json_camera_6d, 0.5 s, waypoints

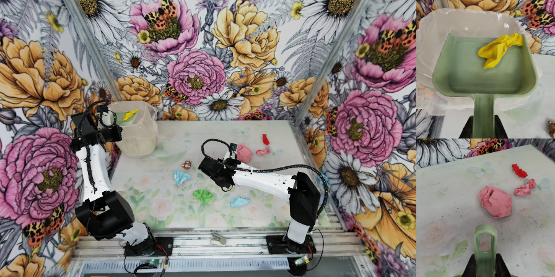R 109 109 834, 32 -25 92, 93 27 -25, 18. L -402 -39 784, 2 -27 96, 100 -8 -4, 19. Camera 884, 0 -64 -77
{"right": {"position": [0.109, 0.109, 0.834], "rotation": [0.192, -0.930, -0.314, 0.930, 0.275, -0.246], "gripper": 0.018}, "left": {"position": [-0.402, -0.039, 0.784], "rotation": [-0.094, -0.960, -0.266, 0.995, -0.085, -0.043], "gripper": 0.019}}

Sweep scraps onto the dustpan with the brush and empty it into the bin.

{"right": {"position": [0.109, 0.109, 0.834], "rotation": [0.189, -0.930, -0.314, 0.930, 0.273, -0.247], "gripper": 0.000}, "left": {"position": [-0.411, -0.062, 0.761], "rotation": [-0.036, -0.937, -0.346, 0.998, -0.048, 0.026], "gripper": 0.000}}
